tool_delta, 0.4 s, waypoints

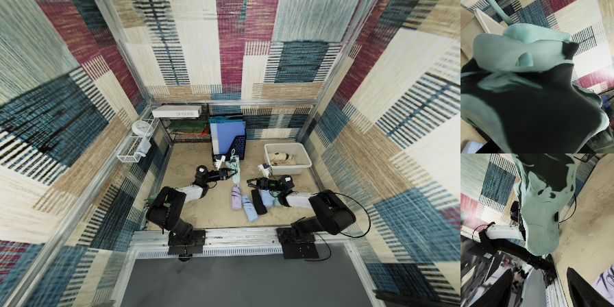R 102 681 348, -99 -7 13, -1 89 46, 63. L 22 657 397, 98 -6 18, 2 -90 -44, 46. Camera 889, -1 78 63, 100 1 0

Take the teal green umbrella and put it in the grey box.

R500498512500500500515 L500500500500500500487
